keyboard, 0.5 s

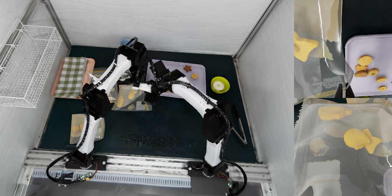R 4 812 432, -56 83 3, 14 6 99, 67. L -16 819 523, 26 96 -1, 17 -4 98, 4. Camera 961, 2 88 47, 100 -2 0

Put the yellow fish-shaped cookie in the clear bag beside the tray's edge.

R> d2 r2 L> x4
